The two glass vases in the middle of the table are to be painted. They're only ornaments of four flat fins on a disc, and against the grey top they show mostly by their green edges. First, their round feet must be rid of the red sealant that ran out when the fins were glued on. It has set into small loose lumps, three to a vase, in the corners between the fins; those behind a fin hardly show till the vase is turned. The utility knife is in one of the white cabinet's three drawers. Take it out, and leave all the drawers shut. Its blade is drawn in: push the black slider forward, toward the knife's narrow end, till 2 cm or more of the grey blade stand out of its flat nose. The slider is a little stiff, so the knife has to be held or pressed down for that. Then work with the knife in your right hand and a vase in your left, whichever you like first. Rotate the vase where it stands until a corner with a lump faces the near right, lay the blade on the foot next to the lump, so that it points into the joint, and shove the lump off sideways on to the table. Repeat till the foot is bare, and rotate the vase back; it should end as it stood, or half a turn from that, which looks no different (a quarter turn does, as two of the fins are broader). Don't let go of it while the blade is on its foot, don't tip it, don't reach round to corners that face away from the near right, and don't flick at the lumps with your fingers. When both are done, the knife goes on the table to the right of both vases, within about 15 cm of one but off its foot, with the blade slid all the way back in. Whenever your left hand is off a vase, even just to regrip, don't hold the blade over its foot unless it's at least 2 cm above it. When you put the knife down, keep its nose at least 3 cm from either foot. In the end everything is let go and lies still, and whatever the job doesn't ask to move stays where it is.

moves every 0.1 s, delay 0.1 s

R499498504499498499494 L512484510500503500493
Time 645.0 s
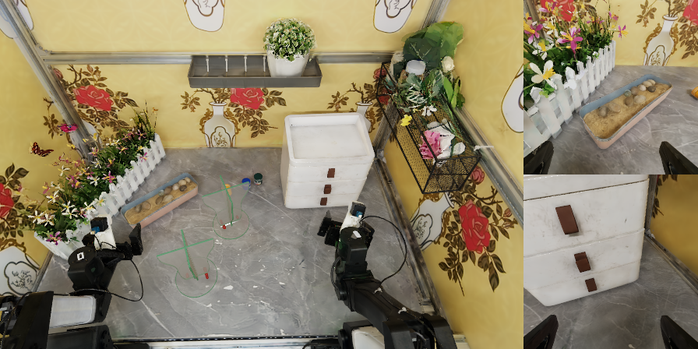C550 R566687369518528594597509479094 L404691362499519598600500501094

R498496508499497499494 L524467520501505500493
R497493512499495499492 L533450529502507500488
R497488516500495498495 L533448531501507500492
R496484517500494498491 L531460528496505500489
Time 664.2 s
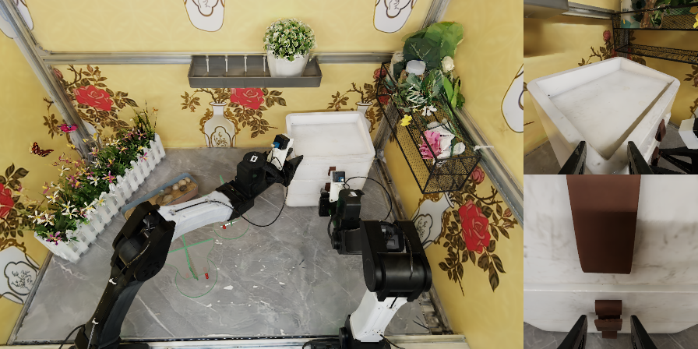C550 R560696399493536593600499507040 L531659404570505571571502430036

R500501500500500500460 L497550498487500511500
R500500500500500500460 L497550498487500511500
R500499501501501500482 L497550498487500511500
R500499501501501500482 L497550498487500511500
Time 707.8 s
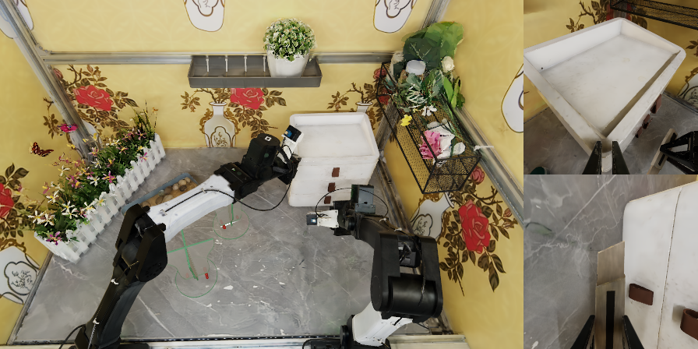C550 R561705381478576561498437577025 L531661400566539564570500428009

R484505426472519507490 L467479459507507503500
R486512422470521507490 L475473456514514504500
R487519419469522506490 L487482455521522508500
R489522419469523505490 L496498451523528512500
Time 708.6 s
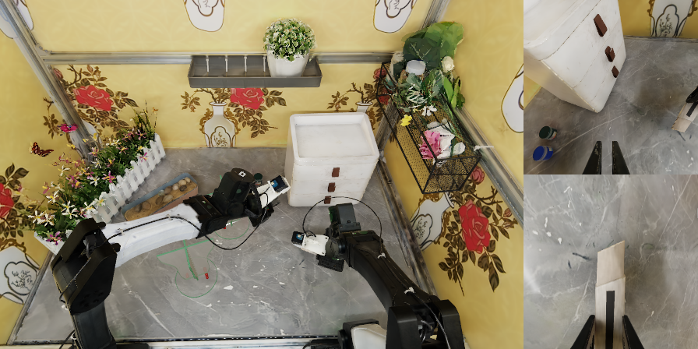C550 R549707347485593534530472591025 L516675370570553547537529412005

R502532457483514501490 L500502447526535516500
R504529470488510500490 L500504447526535517500
R504521481493506500490 L498507447524535519500
R503518486495504499490 L495511446523535521500
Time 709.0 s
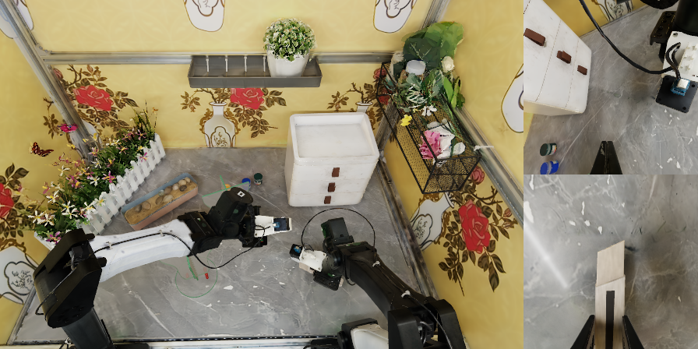C550 R549716337486596523541484590025 L516680353573560535499551414000

R503513487495503499490 L494511452520531519500
R503510487495502499490 L494510458518527517500
R504508486495502499490 L494506471514520512500
R504507484494501499490 L495502480512515509500
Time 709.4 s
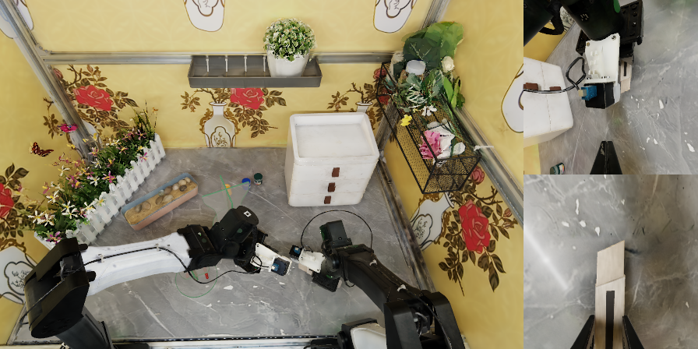C550 R548718338486596524542484589025 L515686338568569523464560429000

R505507483494501499490 L496498489509510506500
R505507483494501499490 L498495493507507503500
R504507483493501499490 L499493496505504501500
R503505485494501499490 L500491498503503500500
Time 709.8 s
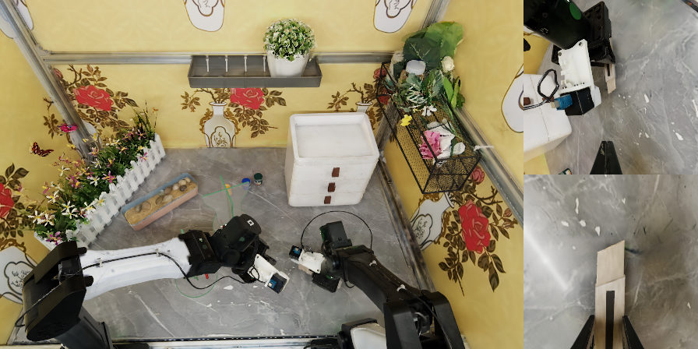C550 R548719337486596524542484589025 L514688333565573521452561437000

R503503489495500499490 L501490499502502499500
R502501492497501499490 L502489499
R502501495 L503489500502501498500
R501500498 L503488500502501498500
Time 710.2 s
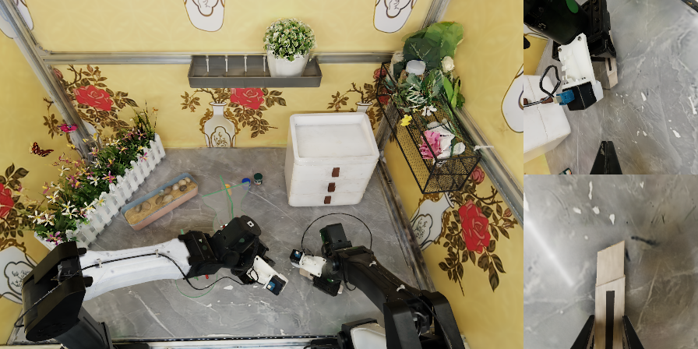C550 R549720334487597519543488590025 L513689333564574521450561438000

L503489500502501498500
L503490501
L504492501
L504494501
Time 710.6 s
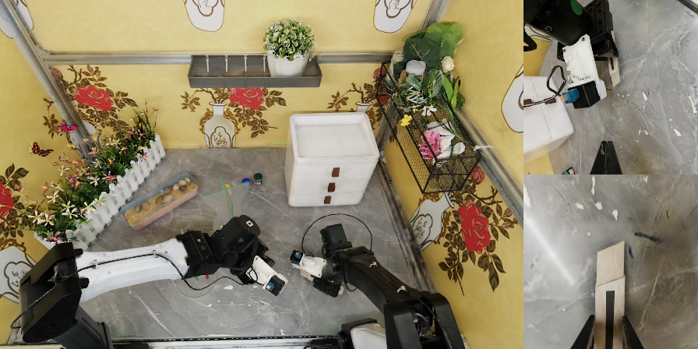C550 R549720333488597519543488590025 L513687333565573521450562439000

L502497501
hold
hold
hold
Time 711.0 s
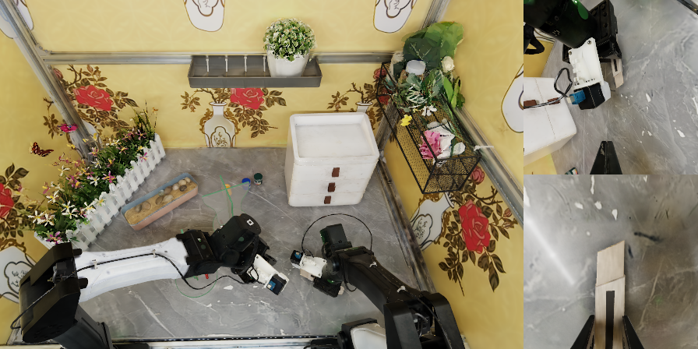C550 R549720333488597519543488590025 L514686333565572522451563440000

R499499501501500500518
R499499501501500500518
R500500501501500500516
hold
hold
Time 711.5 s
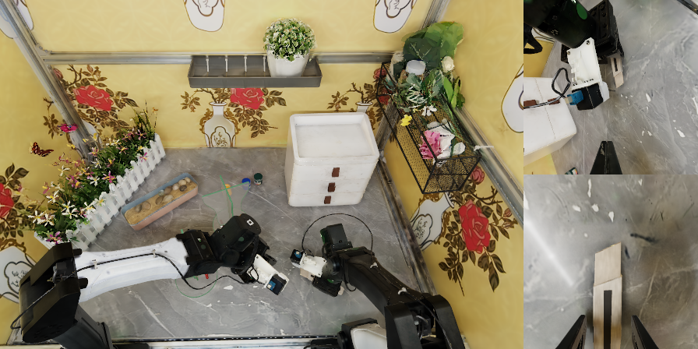C550 R549719334488597520543487589042 L514686333565572522451563440000

R500502498
R501492498
R501483498499499501500
R505481497501499505500 L510512503
R507482498503498508500 L520523505
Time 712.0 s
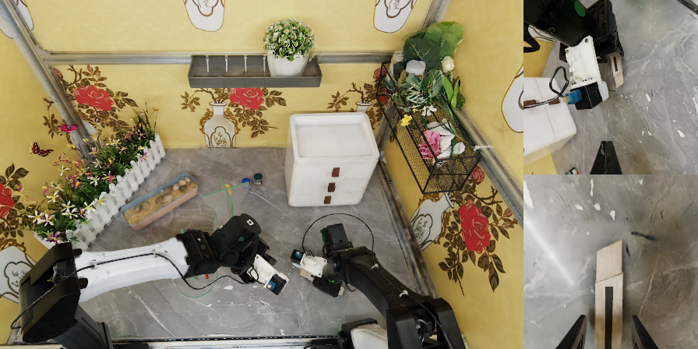C550 R550718334488597520544487589042 L514686333566572522451563440000

R505489497502498508500 L519523506
R503495493502495511500 L524530506
R504499491503493514500 L527530506
R504500492503494512500 L525522506
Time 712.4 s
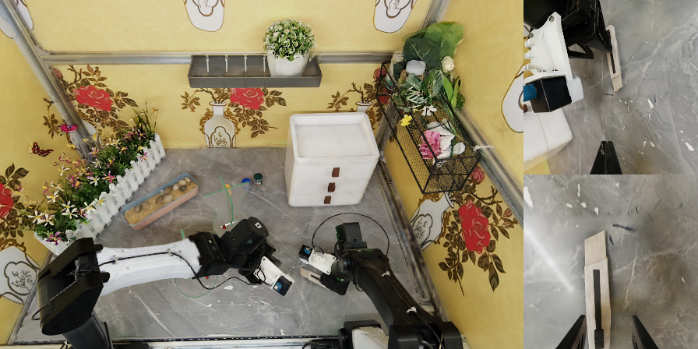C550 R554714334482595525548486587042 L518693335565573521450562440000

R501501491504492514466 L526527506
R500500492506490516466 L527529507
R500500493505492514482 L524523506
R498499493505491514500 L523527505
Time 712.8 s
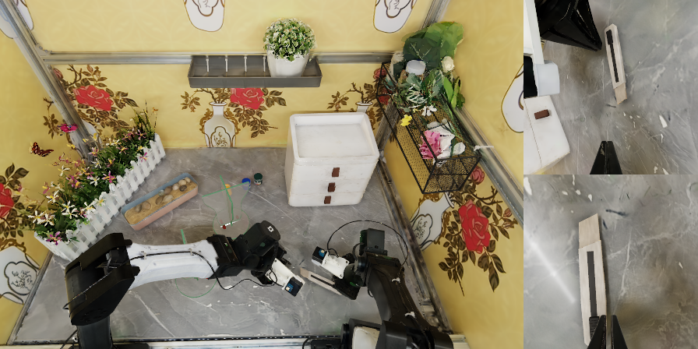C550 R559715333472591529551488586006 L525700337565573522450563441000

R495499494506490514500 L521525505
R498499493505492514500 L524525506
R495499494504493511500 L517522503
R492498494504492510500 L513520502
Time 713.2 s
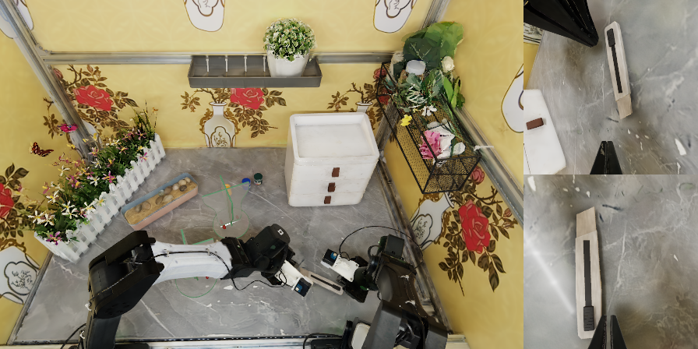C550 R562715332462587532549489586006 L531706339565572522450563441000

R493497495504493510500 L512518501
R495497495504495510500 L514518502
R494497495503495509500 L512519501
R494495497504496508500 L509519500
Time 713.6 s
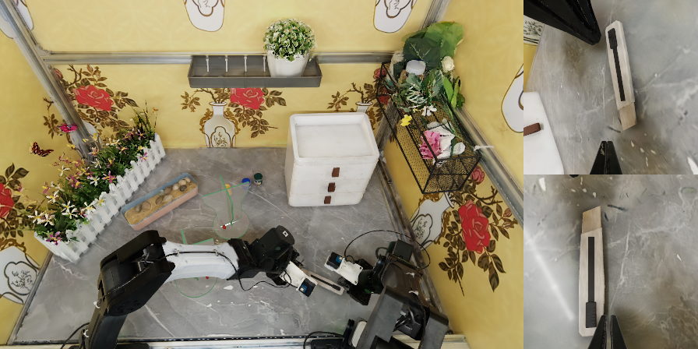C550 R562716331456584533547490588006 L534709340566572522450564441000

R494495497503496508500 L508518500
R495495497503497508500 L509518500
R495495497502497508500 L509519500
R495494499502497507500 L507517500
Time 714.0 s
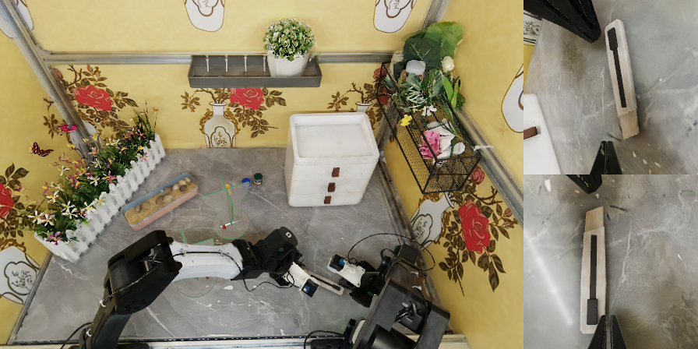C550 R563716331453581534546490588006 L536711341566572522451564441000

R494493500502497506500 L504515499
R494493501502498505500 L503513499
R495492501502498505500 L503512499
R495493501502499505500 L503512499
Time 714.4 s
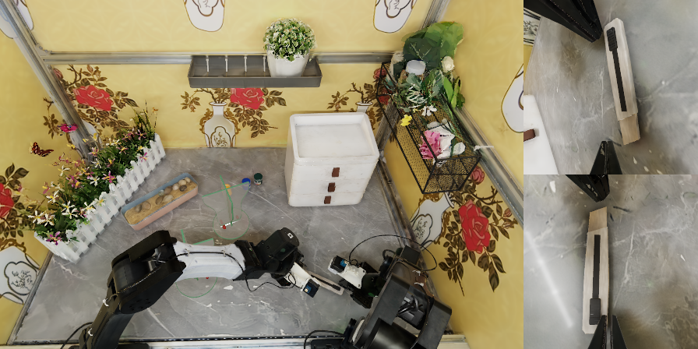C550 R563716330451580534545491589006 L537712341566572522450564441000

R496494501501499504500 L502513499
R497497500501499503500 L501512498
R498498499 L500507498
L500502499
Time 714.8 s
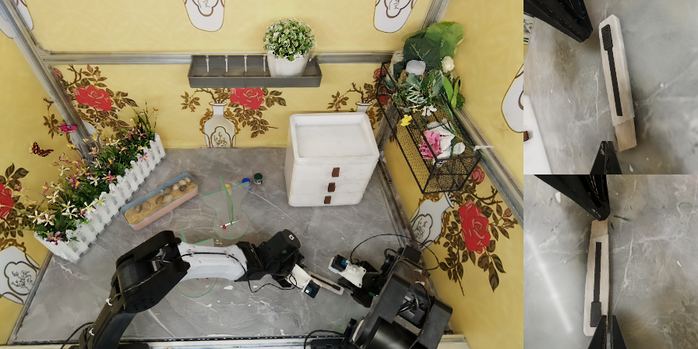C550 R562715330447578534545491589006 L538715341565573522450563440000

hold
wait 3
R499504497498501501500
R497507494496501503500
R497510494493501505500
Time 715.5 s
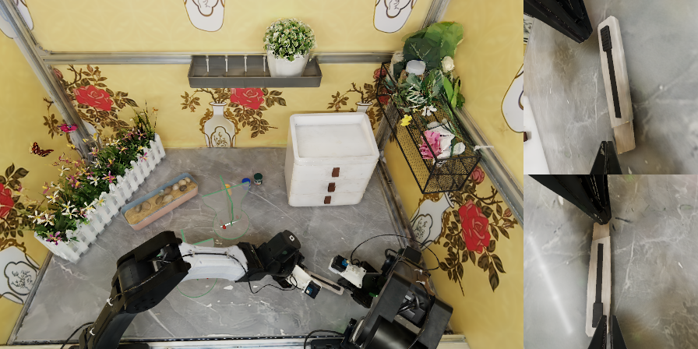C550 R561715330446577534545492589006 L538715340565572522451563440000

R497513495490501507500
R499512495491500504500 L500506499499501501500
R502509497494500500500 L501511498
R503508496496499497500 L501513498499501502500
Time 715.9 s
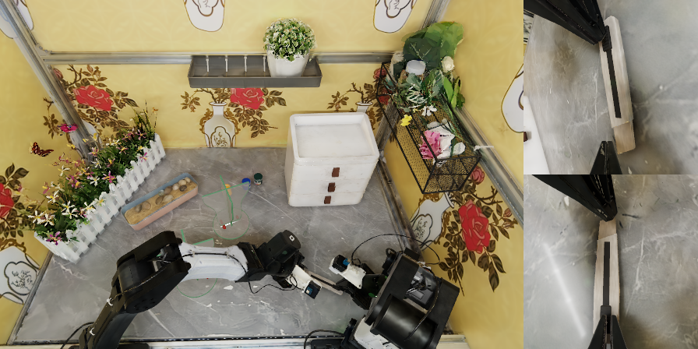C550 R560717329441576528545502589006 L538716340565573522451563440000

R502507495497499497500 L501514498
R502507495497499497500 L502511498499501502500
R502507495497500497500 L503507498
R502507495497500497500 L500509497499501502500
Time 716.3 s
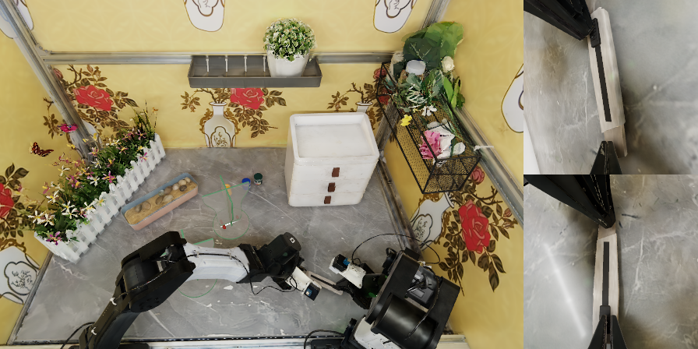C550 R560717329441576528545502589006 L538719340564574521450561439000

R502507495497500497500 L497511496498501503500
R502507495497499497500 L494514495498501504500
R502507495497499497500 L495514495498501504500
R502506496498500497500 L495514495498501504500
R502506496498500497500 L495513495498501504500
R502506496498500497500 L494514495498501504500
R502506496497500497500 L494514495498501504500
R502506496498500497500 L494513495498501504500
R502506496498500497500 L494513495498501505500
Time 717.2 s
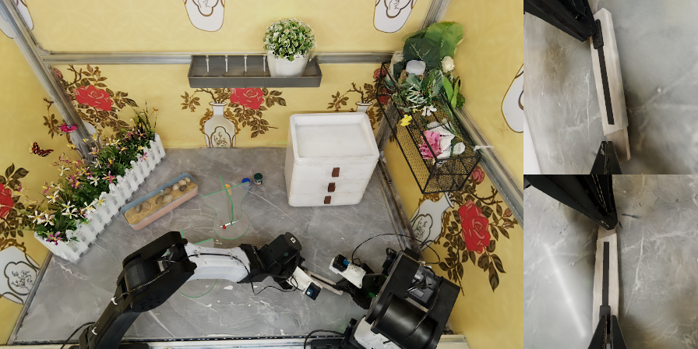C550 R560717329441576528545502589006 L539719341565573521450562439000

R502506496498500497500 L494513495498501505500
R502506496498500497500 L494513496498501505500
R502506496498500497500 L492513496498501505500
R503506496498500497500 L492513495498501505500
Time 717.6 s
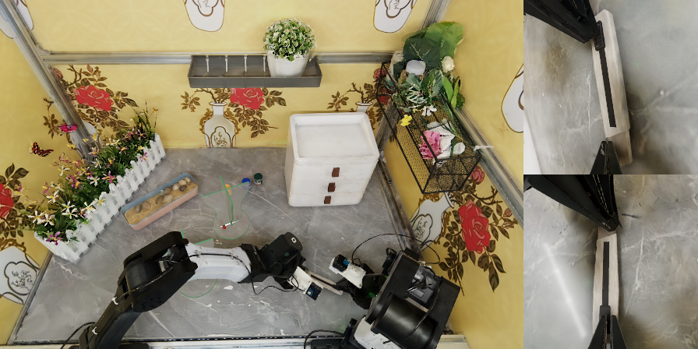C550 R560717329441576528545502589006 L539719341565573521450562440000

R502506496498500497500 L492512495498501505500
R504511491495499495500 L488518493497501506500
R506516487493498492500 L485524491496501508500
R507519483492498489500 L482529488495502509500
R508523480490497487500 L479535486494502511500
R504523481490497488500 L480535486494502511500
R499524482489497489500 L480534487494502511500
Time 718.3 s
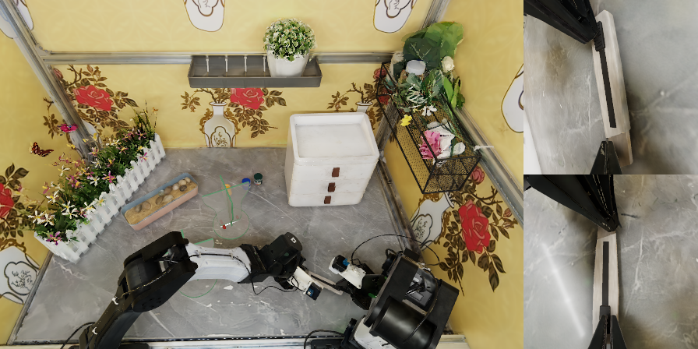C550 R560717329442576529546501589006 L539719341565572522450563440000

R495523483488497490500 L480534487494501511500
R494522484489498491500 L480533487494501511500
R495521483489499492500 L480533487494501511500
R499521482489500492500 L479534487494501511500
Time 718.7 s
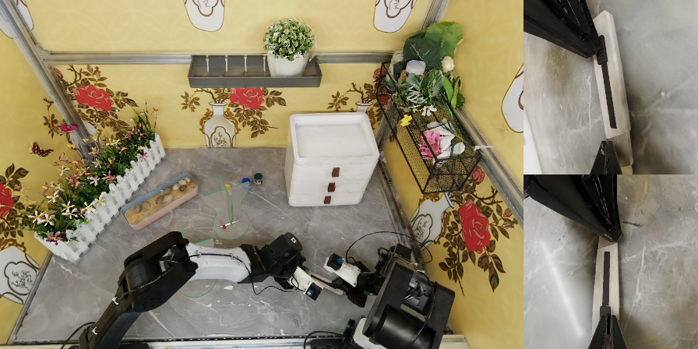C550 R557717330443577529544500590006 L540719341566572522450563440000

R499521481488500493500 L479534487494501511500
R497520481488499494500 L479534487494501511500
R495520481489499494500 L479534487494501511500
R494519481489500495500 L479533487494501511500
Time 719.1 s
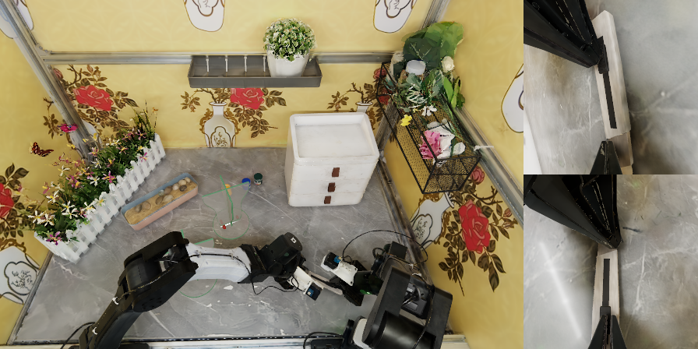C550 R556717331443577529544499590005 L540719341566572522450563440000

R496519481489500495500 L479534487494501511500
R498519480488500495500 L479533487494501511500
R499519479488499495500 L479533487494501511500
R499519478488499495500 L479534487494501511500
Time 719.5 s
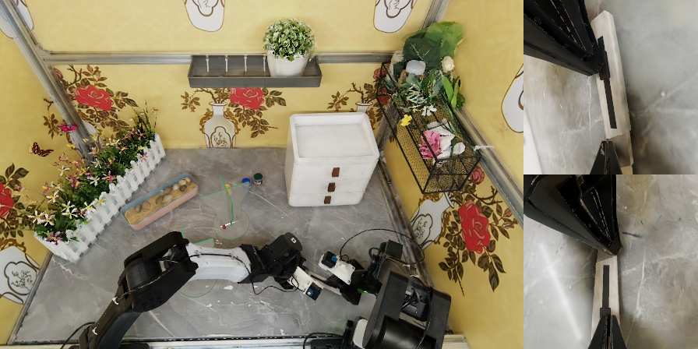C550 R554717332443577529545499589005 L540719341566572522450563440000

R499519478489499495500 L479534487494501511500
R500519478489499495500 L479533487494501511500
R500519478489499495500 L479534487494501511500
R500519478489499495500 L479533487494501511500
R500519478489499495500 L479534487494501511500
R500519478489499495500 L487521492496501507500
R500519478489499495500 L495509497498501502500
R500519478489499495500 L498503499499500500500
R500511486493500497500 L498496499
R501502494498501498500 L498488499499500500500
R500494497499501499500 L498489499
R499488498500501501500 L498489499
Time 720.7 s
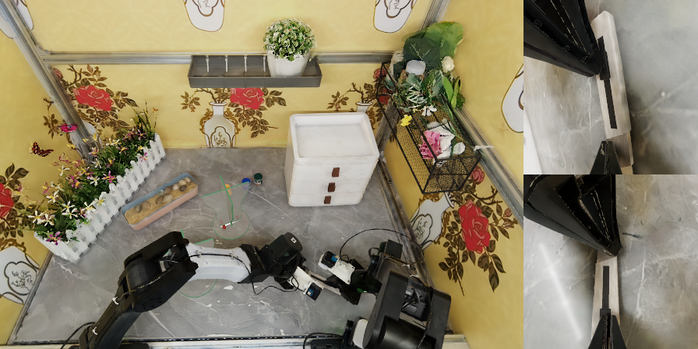C550 R554717332443577530545499589005 L540719341566572522450563440000

R507489499505500500522 L498489499
R514489501511499500522 L498490499
R518491504515498501535 L498489499
R516491505518496501523 L499489499
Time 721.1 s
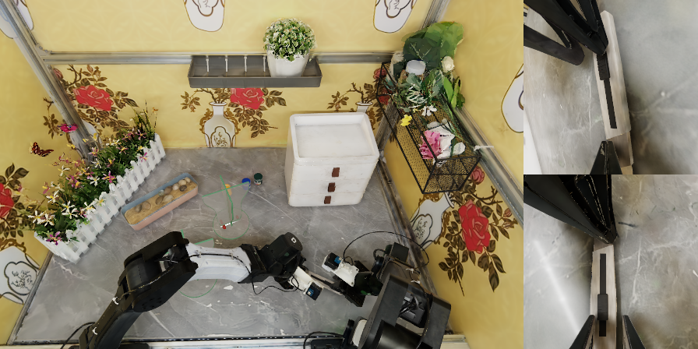C550 R559717331447578533548495588032 L540719341566572521450563440000

R506494503514495504517 L498490499
R499495502512495507505 L499490499
R493498500506495509500 L501490500
R490499500503497510500 L503490502501500497500
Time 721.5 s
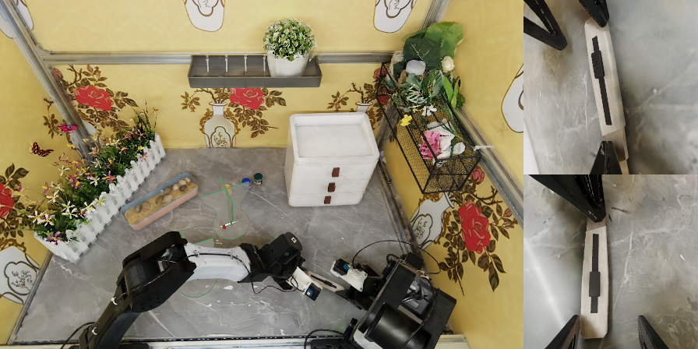C550 R563718330447576538546489588054 L538719340564574520449561440000

R489497501502498510500 L504490502502500496500
R491493504503499509500 L505491503502500496500
R492495502502499508500 L505491503502500496500
R493497501501500507500 L506491503502500496500
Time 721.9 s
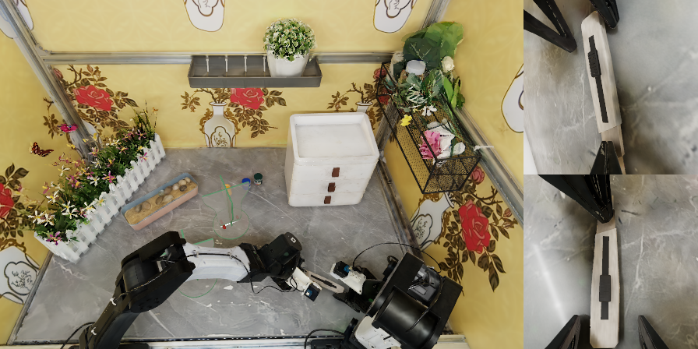C550 R561720329441573535545495589054 L538719339563575520448560439000

R493499499499500507500 L506491503502500496500
R494501498498500506500 L505491503502500496500
R496501499498500505500 L505492503501500497500
L503494502
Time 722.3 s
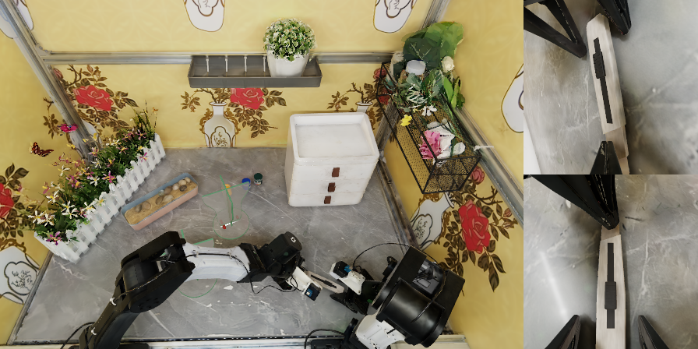C550 R559721328436569533546499589054 L538718340565574520449561440000

L502497501
L502498501
L501498501
L501499501
L501499500
L501499500
L501499500
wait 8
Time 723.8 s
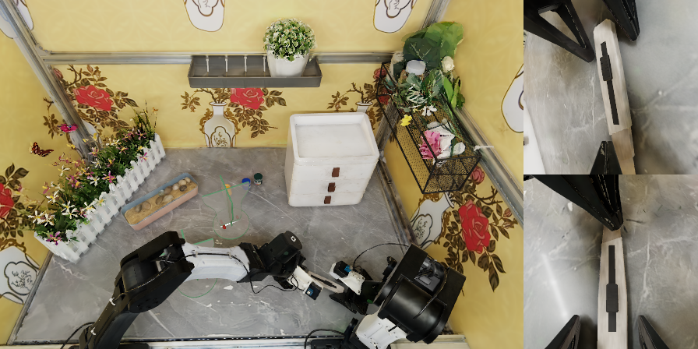C550 R558721328435568533546500589054 L539717340566573520450562440000

R501499500500500500460 L497482500499498499514
R501499500500500500460 L494463500498495499506
R501499500500500500465 L482450499494485496506
R501499500500499500477 L471445498489475494500
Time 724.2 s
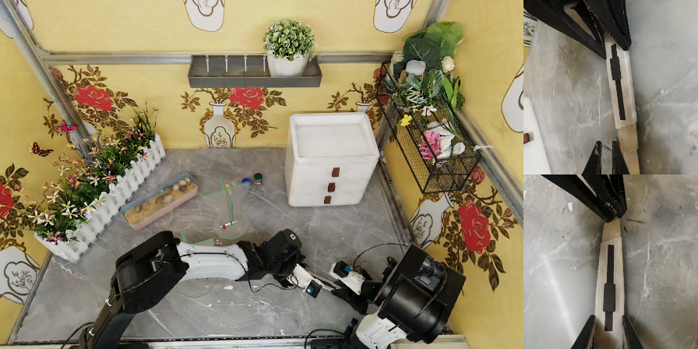C550 R558721328435568533546500589025 L539710340567572521452562438007

R501499500500499500477 L459453498485467493511
R501499500500500500476 L451468497482464495508
R500499500 L449476496480462497512
R500500500 L449477497479461497508
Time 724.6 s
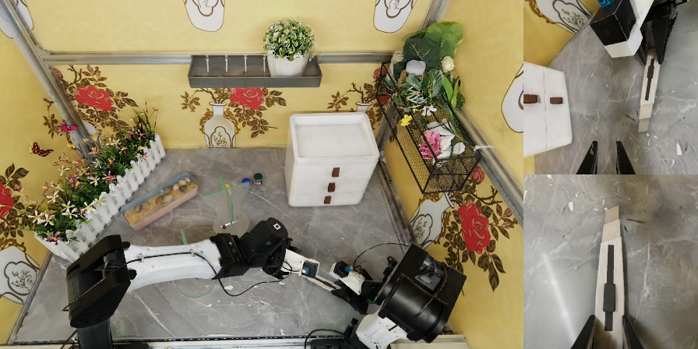C550 R558721328435568533545500589025 L529688339569565532480559422017

L449475498479460496512
L448476498479459496508
L446482499479459497511
L446487499479459497507
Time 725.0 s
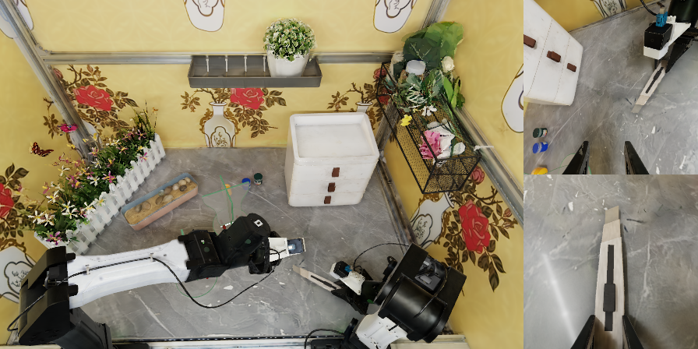C550 R558721328435568533545500589025 L517672337563565543516543411032

L447489499480458497511
L448488500481458496507
L448490499481458495500
L447494500481458495500
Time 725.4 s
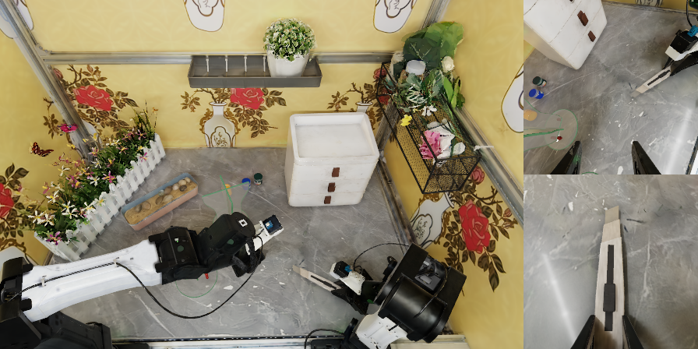C550 R558721328435568533545500589025 L503664335552569550552522417044

L446501499481458496500
L447506499482458496500
L446511499482458496500
L445514499483459496500
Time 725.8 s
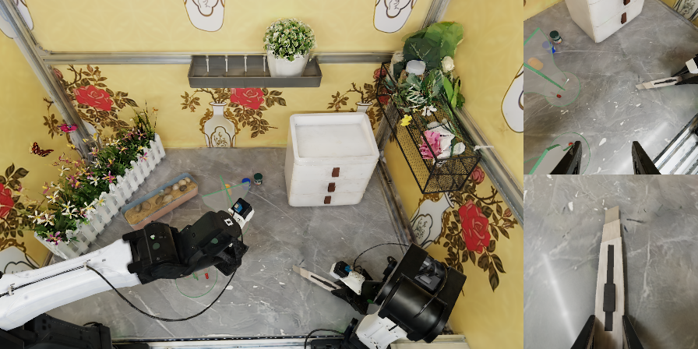C550 R558721328435568533545500589025 L491661333540575553580500440044

L446515499483459496500
L444517501483458496500
L444520499482458497500
L444523498482459498500
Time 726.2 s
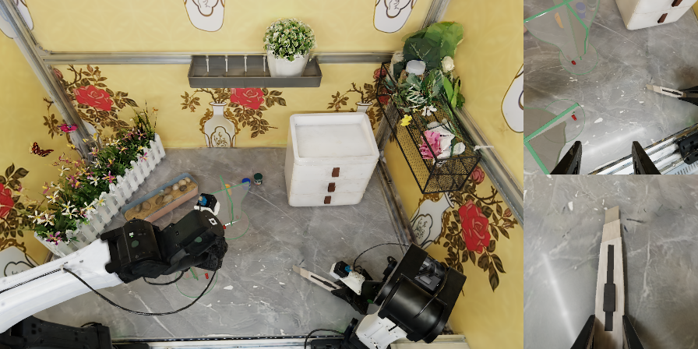C550 R558721328435568533545500589025 L478661331529580552595482476044

L449524495483464499500
L455524494484469500500
L465521494487477502500
L472519495489482503500
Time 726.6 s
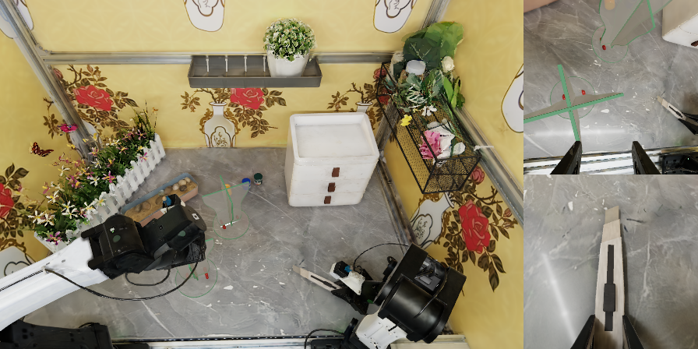C550 R558721328435568533545500589025 L465663331519586548595471512044

L478518495491488505500
L481517496493491506500
L484516496495495507500
L487515497497497507500
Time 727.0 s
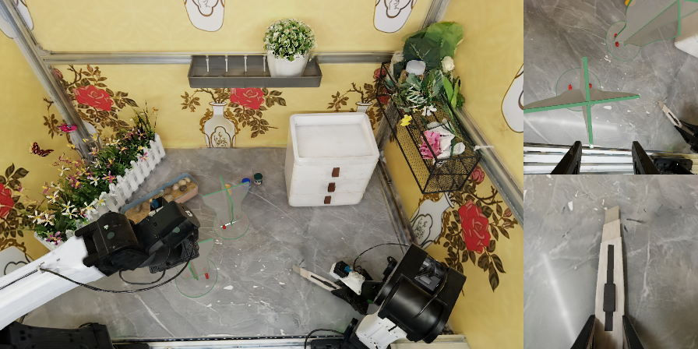C550 R558721328435568533545500589025 L462664330517588544592469526044

L488515498497498508500
L488514499498499508500
L489514499498499508500
L490512500498499508500
